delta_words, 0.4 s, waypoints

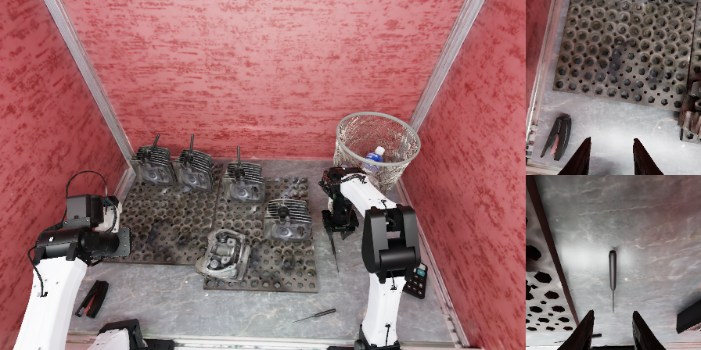R 236 808 462, 4 98 -17, 100 -4 1, 32. L -373 676 365, -6 87 48, 99 0 12, 36. Camera 882, 0 74 67, 100 0 0

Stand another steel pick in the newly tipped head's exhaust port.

R left 2 down 8 away 6 tipnear 1 tipleft 2 close 1 L right 0 tipaway 0 open 1
